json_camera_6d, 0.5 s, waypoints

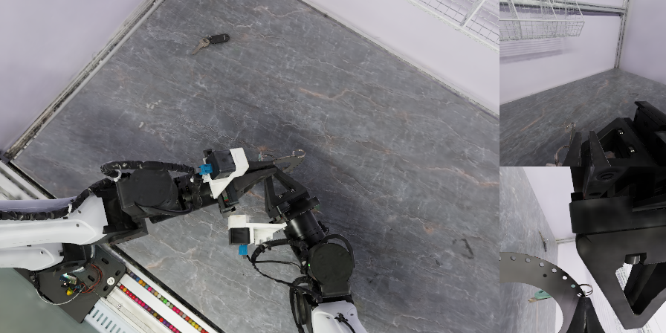R 35 8 632, -46 -87 18, 15 -27 -95, 2. L 26 4 596, 94 -29 14, 32 91 -25, 6. Camera 769, 0 -27 -96
{"right": {"position": [0.035, 0.008, 0.632], "rotation": [-0.875, 0.409, -0.259, 0.153, -0.274, -0.950], "gripper": 0.002}, "left": {"position": [0.026, 0.004, 0.596], "rotation": [0.058, -0.282, -0.958, 0.323, 0.913, -0.249], "gripper": 0.006}}

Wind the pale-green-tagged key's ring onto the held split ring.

{"right": {"position": [0.041, 0.004, 0.623], "rotation": [-0.887, 0.394, -0.239, 0.155, -0.234, -0.960], "gripper": 0.000}, "left": {"position": [0.018, -0.012, 0.609], "rotation": [0.087, -0.300, -0.950, 0.417, 0.877, -0.238], "gripper": 0.006}}
